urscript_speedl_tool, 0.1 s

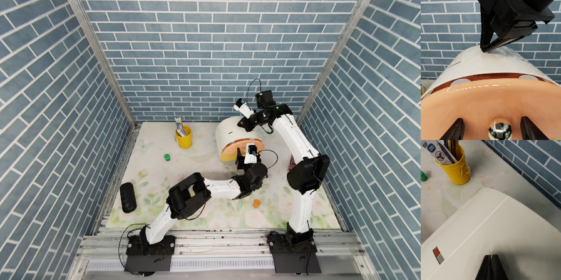R 154 617 617, -53 73 43, 64 1 77, 0. L 172 668 494, -8 2 100, 100 0 8, 55. Camera 881, 1 77 64, 100 -1 0

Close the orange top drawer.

speedl(in_tool([-0.010, 0.001, 0.009, 0.00, -0.03, 0.00]), a=5) # right
rq_move(255) # right
speedl(in_tool([0.001, -0.003, 0.027, 0.00, 0.00, 0.00]), a=5) # left
rq_move(94) # left
